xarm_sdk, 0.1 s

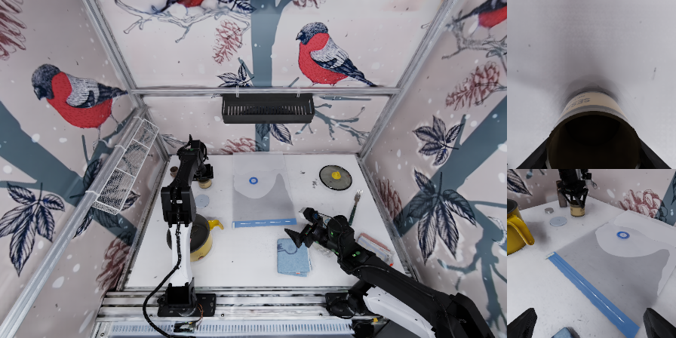R 248 -96 159, 63 70 -33, 74 -67 -1, 90. L 541 319 55, 24 3 -97, 15 -99 1, 69. Camera -98 64 897, 64 0 -77, -1 -100 0
right.set_servo_cartesian([248.0, -96.0, 158.7, -179.0, -70.5, 46.7])
right.set_gripper_position(846)
left.set_servo_cartesian([541.3, 319.1, 55.1, 179.4, -14.1, 8.9])
left.set_gripper_position(650)

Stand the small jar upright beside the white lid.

right.set_gripper_position(849)
left.set_servo_cartesian([539.3, 321.9, 53.0, 180.2, -13.8, 8.9])
left.set_gripper_position(263)
